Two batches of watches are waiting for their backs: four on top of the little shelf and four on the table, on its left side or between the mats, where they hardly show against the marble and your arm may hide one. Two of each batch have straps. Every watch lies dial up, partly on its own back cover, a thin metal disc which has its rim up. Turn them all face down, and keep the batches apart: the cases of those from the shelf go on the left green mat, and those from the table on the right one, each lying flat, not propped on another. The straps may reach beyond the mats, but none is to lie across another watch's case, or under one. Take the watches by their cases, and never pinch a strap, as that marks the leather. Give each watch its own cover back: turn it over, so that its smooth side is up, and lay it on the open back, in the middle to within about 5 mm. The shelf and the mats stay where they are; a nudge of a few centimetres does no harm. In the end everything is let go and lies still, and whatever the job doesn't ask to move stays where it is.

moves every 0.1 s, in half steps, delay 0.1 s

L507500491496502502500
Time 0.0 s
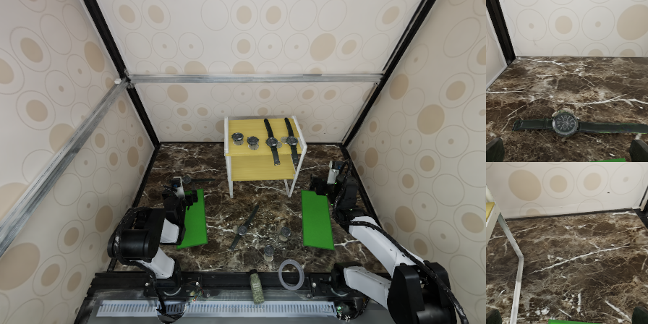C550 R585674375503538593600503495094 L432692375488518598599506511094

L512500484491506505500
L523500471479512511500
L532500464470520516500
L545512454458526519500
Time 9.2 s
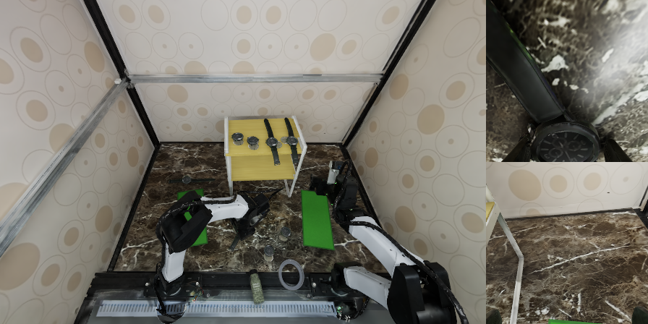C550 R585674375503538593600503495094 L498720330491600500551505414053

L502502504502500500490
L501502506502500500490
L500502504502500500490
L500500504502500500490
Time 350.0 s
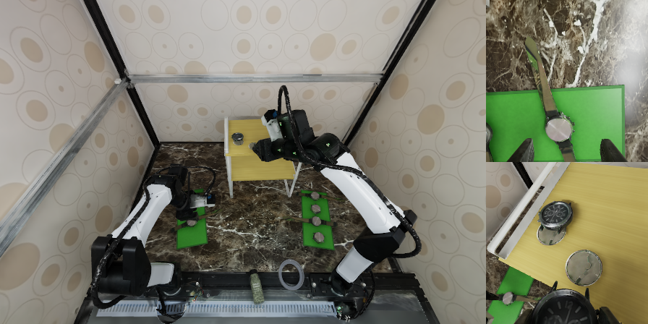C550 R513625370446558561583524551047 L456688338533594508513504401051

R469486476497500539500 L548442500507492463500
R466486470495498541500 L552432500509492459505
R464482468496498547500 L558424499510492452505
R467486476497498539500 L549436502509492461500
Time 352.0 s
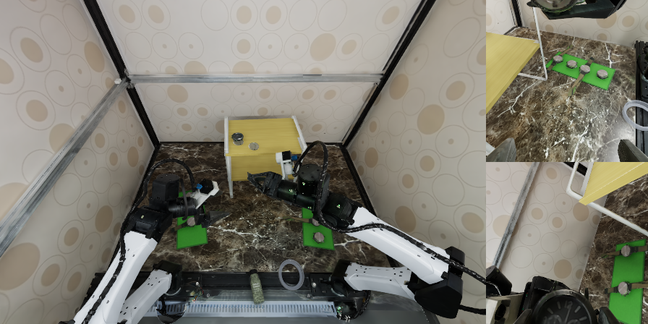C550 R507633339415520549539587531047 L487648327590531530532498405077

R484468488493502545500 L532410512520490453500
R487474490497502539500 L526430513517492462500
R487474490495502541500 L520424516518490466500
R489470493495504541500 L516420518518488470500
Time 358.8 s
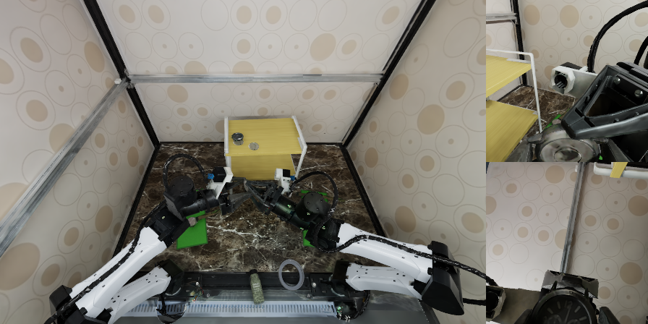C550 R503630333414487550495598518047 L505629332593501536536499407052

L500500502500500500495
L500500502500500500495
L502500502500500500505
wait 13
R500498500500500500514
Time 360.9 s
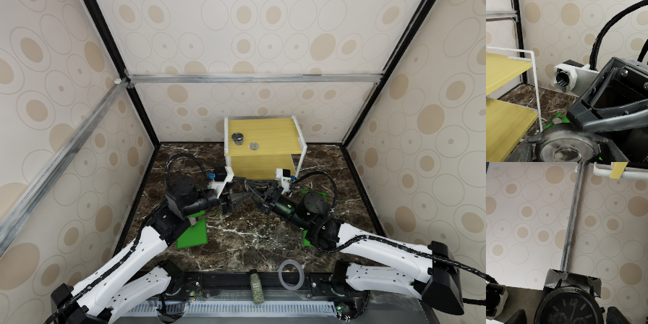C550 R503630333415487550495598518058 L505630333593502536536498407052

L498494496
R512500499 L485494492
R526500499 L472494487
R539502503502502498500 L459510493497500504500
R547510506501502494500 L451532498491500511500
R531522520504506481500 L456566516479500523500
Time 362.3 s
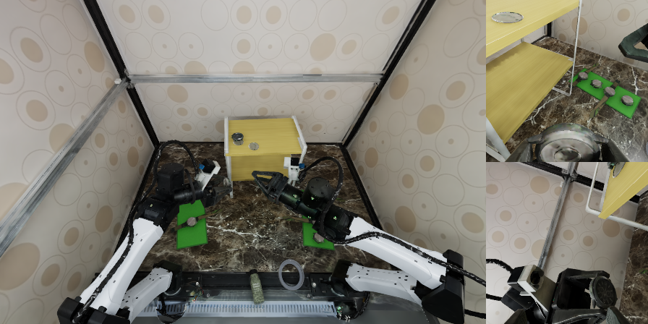C550 R509628342418502557522593529058 L486647346583534545550492414052

R503514542509510461500 L466572518473500529500
R505514544509510459500 L462574519474500531500
R507512541509510461500 L464566517475498529500
R509514543509508461500 L458572517474496531500
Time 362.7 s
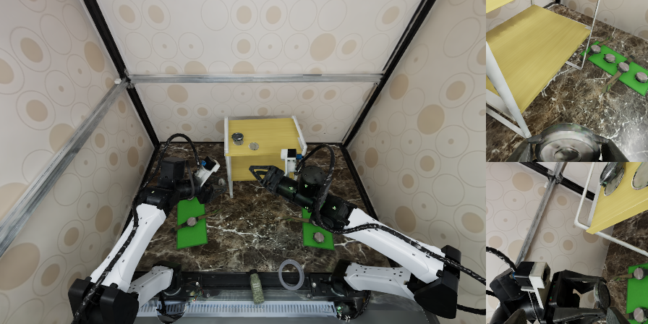C550 R508627348421512561538586533058 L480656351575550543554490416052

R509516543509508457500 L454576518472494532500
R509516541507508461500 L456568516473496529500
R509512541507506459500 L452572516471494530500
R513516541507506457500 L449574512472494532500
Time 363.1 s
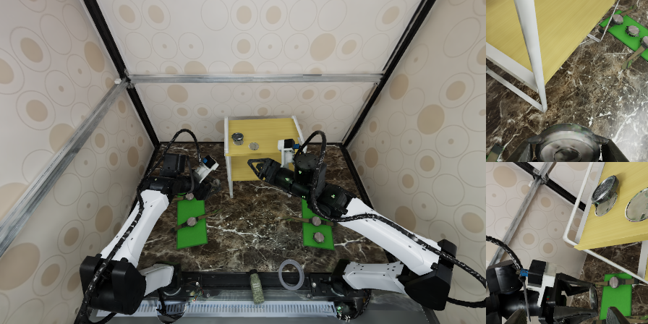C550 R508627353425521563553577536058 L474665356565564540559489420052

R515514540505506459500 L453566510473496529500
R515516538505504459500 L448572506471494530500
R517518538505502455500 L442574505470494532500
R515516536505502459500 L446568503471494530500
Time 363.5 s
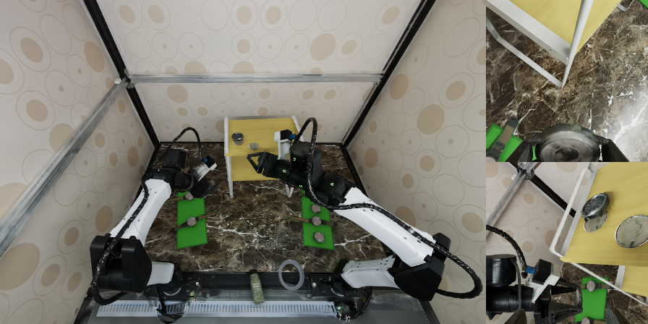C550 R509626359431531565566564539058 L466675361553577535564490424052

R516516534505502457500 L441570499469494530500
R518520532503502455500 L439570493470492532500
R518518530501502458500 L442566491469494528500
R520520530501500458500 L438568484467492530500
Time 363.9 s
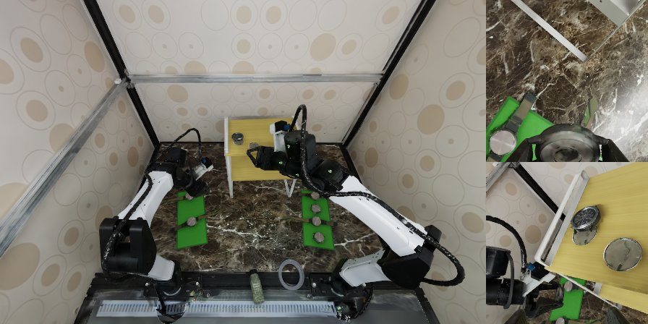C550 R509625364437540566576550542058 L458684364539587529569493428052

R520522528501500456500 L433570478467492530500
R519524526501500458500 L436566474467492528500
R519522524501498456500 L435568466465492530500
R523526523498496452500 L436572457464492533500
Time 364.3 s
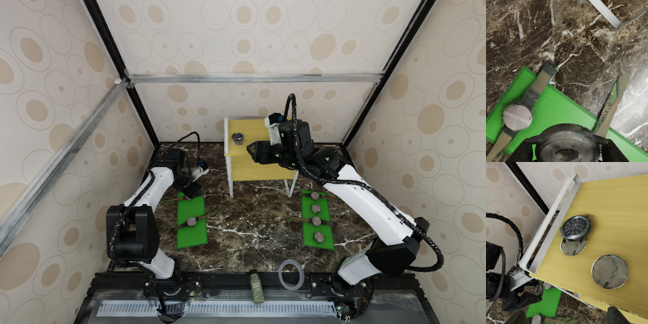C550 R510624368443549567582534545058 L448693365525594522574496433052

R523522521497498458500 L446560456467494528500
R523526521496496454500 L456562451463492531500
R524532517494496454500 L463564448461490529500
R522530515495496456500 L471562445461490527500
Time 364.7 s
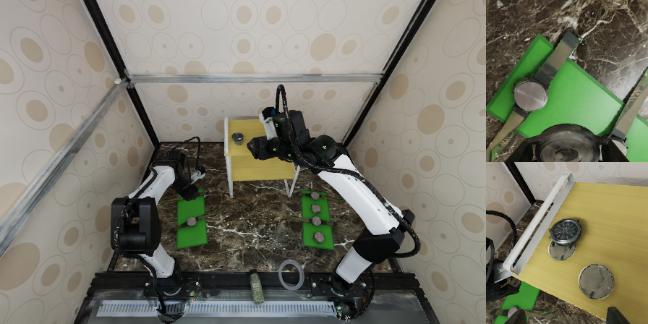C550 R510623372450556566585518549058 L441700364510598515577501436052

R524534513493498461500 L479558448466492522500
R524534511492498465500 L488548451470494516500
R524532511492500469500 L492546453473494511500
R522532511491500473500 L494546452473494509500
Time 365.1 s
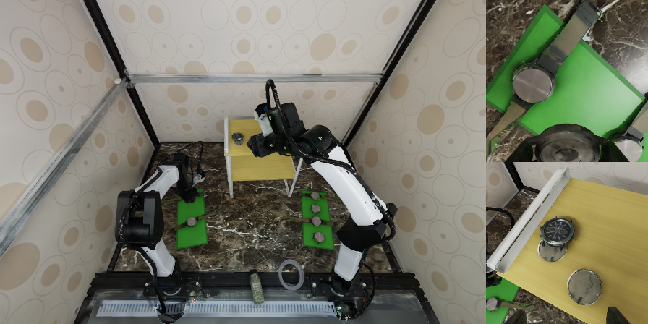C550 R511623374456562565585506552058 L439705363501600509578504438052

R519536510491502479500 L496546452477496507500
R515538510492502485500 L498544454478496505500
R513538508492504487500 L500544454478498503500
R509538511493504489500 L501542456478498503500
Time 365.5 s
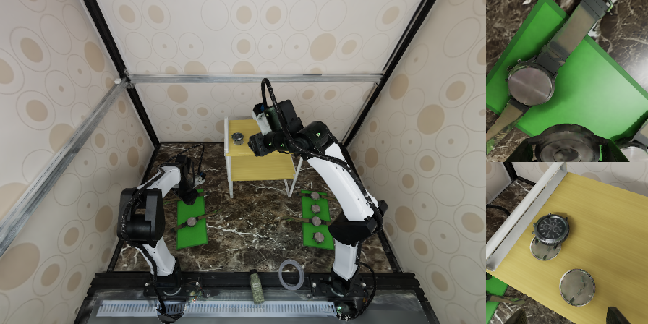C550 R512625375459565564585501553058 L438708363499600508579506439052

R509530511493504493500 L501536456478498501500
R507530511493504493500 L502530453478498501500
R507530511493504493500 L502526451478498501500
R507530509491504493500 L502526451478498501500
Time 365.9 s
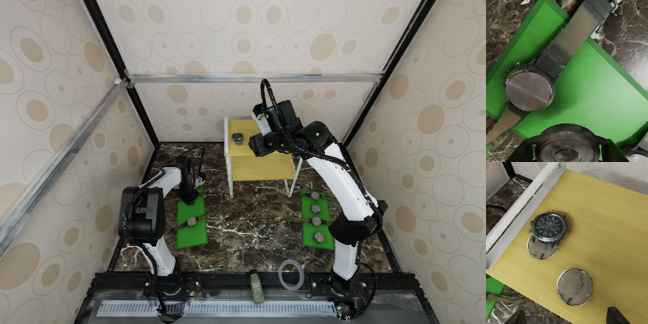C550 R512625375460565564585500553058 L438709363499600508579506439052

R507530509491504493500 L502526449478498501500
R507528507493504495500 L502524451478498501500
R507520505494504497500 L501520458480498500500
R506510501 L500512468484500502500
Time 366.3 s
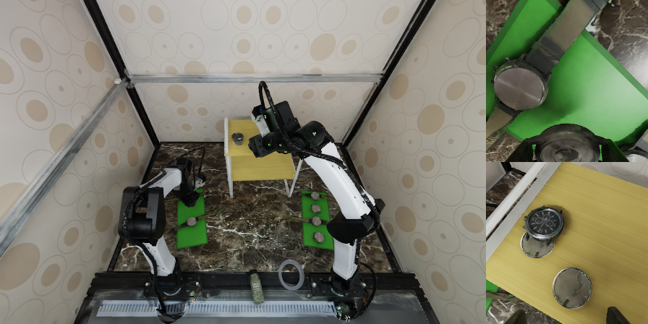C550 R512628376462568562585499552058 L438712360499600503579503439052

R504500500 L499506478490500501500
L501502488
L499500494
hold
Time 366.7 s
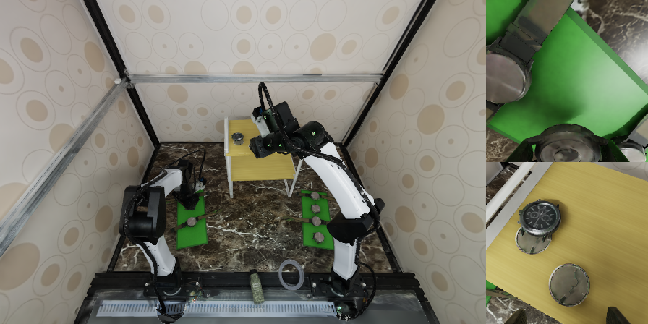C550 R513629376463569562585499552058 L438713358498600499579501439052

hold
hold
hold
hold
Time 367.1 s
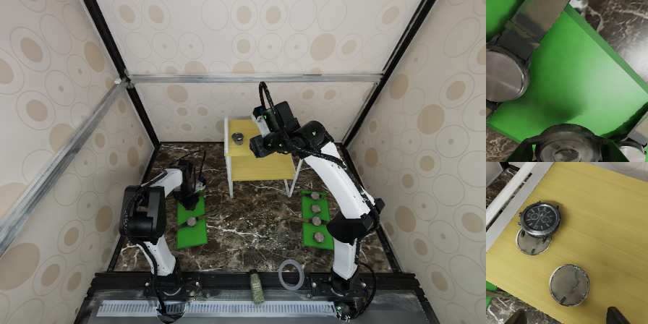C550 R513628376463569562586500551058 L438713357498600498579501439052

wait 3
R499506504 L500508502500500500507
R499512506 L500516502
R496520513 L500526502
R494526519 L500534504
R493516521 L499532506
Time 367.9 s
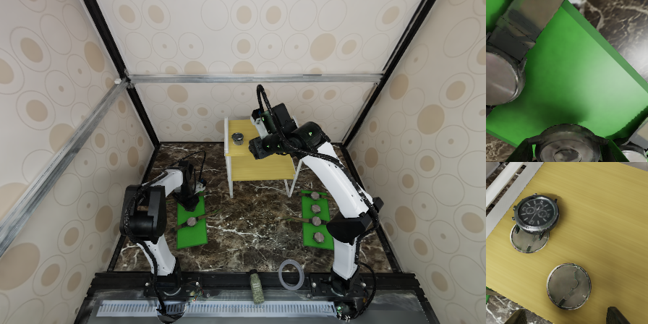C550 R513633377465571561586499551058 L438715356498600497579500439052

R492508519507498505500 L499526510
R492496513509498507500 L499516512
R493494509509496505500 L499510512
R495498505504496503500 L499506508
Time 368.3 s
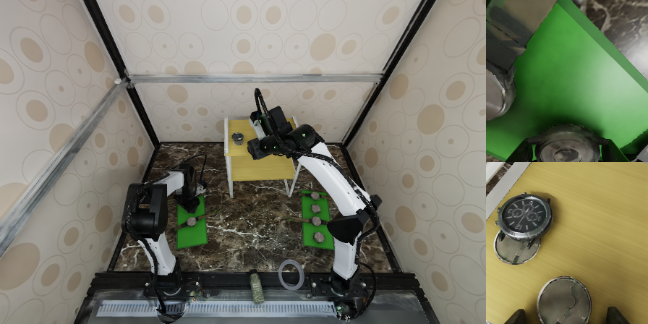C550 R511636380464570562587500550058 L438718357498600497579500439052

R497504504 L499504506
R498504502 L499504504
R497508504 L500504504
R496512502 L499502504
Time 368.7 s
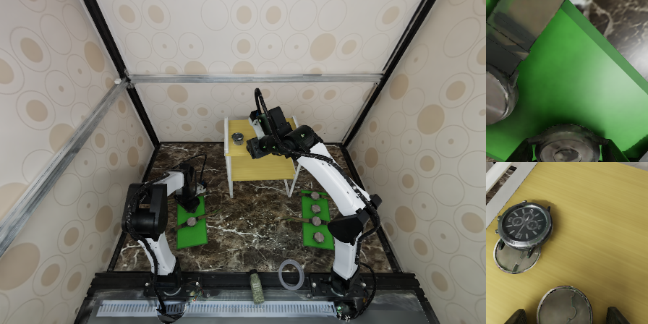C550 R511636382464569563587500550058 L438719357498600498579500439052

R498512500500496500495
R500512498500496498495
R501512496500496498494
R505512493498496496494
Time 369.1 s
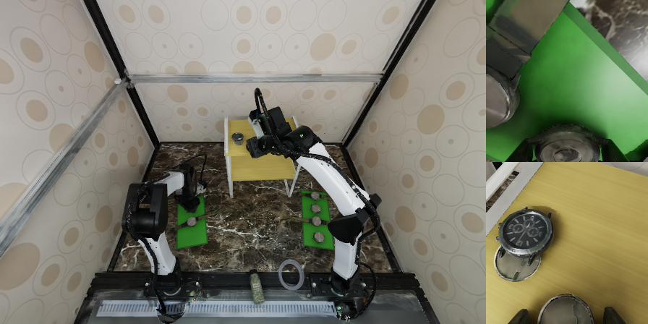C550 R510636383462567564587501550052 L438719358498600498579501439052

R505512493498496496500
R507514491497496494500
R507512491497496494500
R507512491495498495500
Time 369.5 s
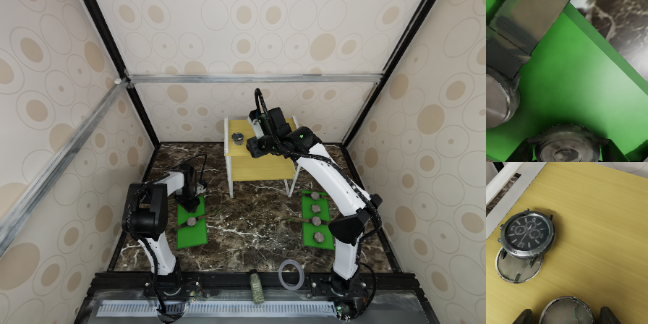C550 R509636383462566564586501551048 L438719358498600498579501439052

R507512493495498495500
R507512493495498495495
R507512493495500495495
R507512493495500495494
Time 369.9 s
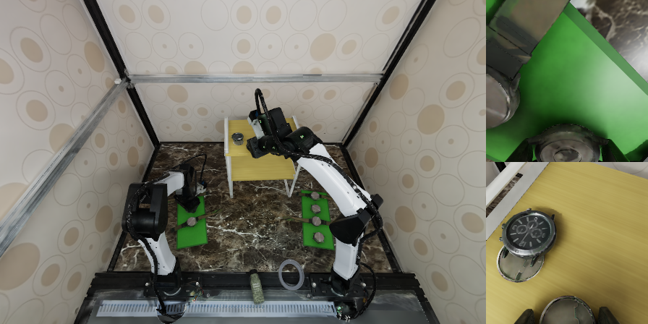C550 R509636382461566564585500552044 L438719358498600498579501439052

R507512495495502495494
R505512495496502497494
R506512497496502497494
R506512497496502497494
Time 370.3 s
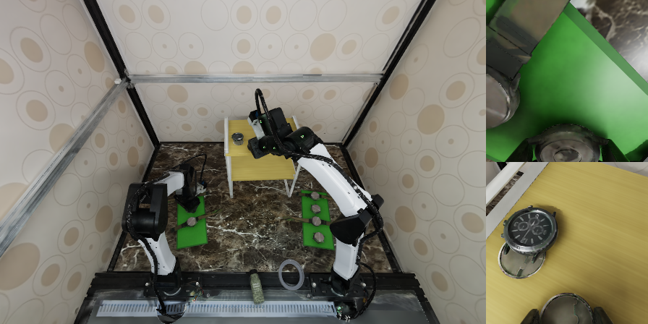C550 R509636382461567563585500552039 L438719358498600498579501439052

R506512499498502496495
R504512500498502496495
R504512500498502496507
R504512500
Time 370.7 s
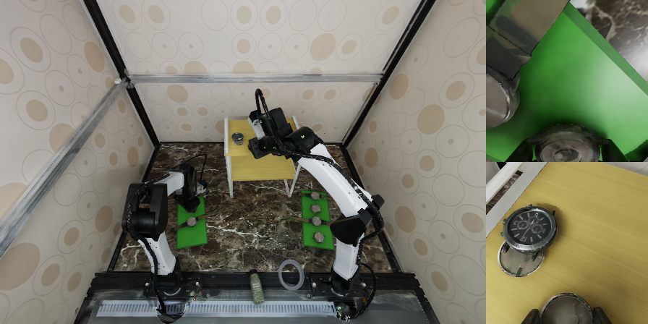C550 R510636382461567563585500552039 L438719358498600498579501439052

R504512500
R504510500
R502510500
R502510500
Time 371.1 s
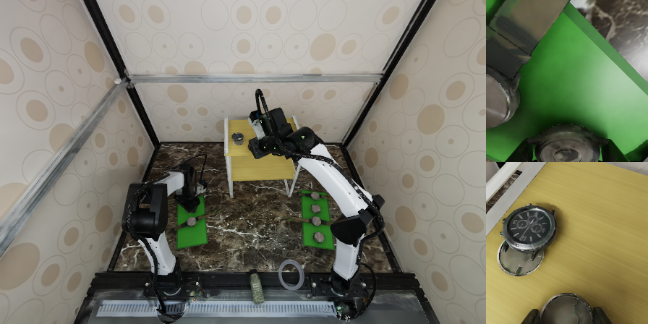C550 R510636382461567563585500552039 L438719358498600498579501439052

R502510500
R502510500
R502510500 L500500500500500500514
R502510500 L502500500502500500511
R502510500 L502500500502500500506
R502510500
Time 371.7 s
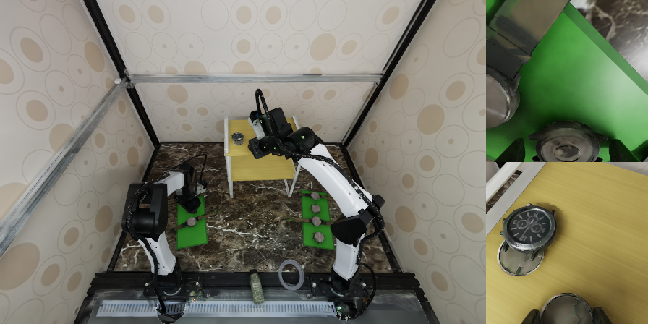C550 R510636382461567563585500552039 L438719358498600498579501439063

R502510500
R502510500
R505500495498502498500 L500486498
R509490491500502500500 L500472498
R516468482504502503500 L500444500
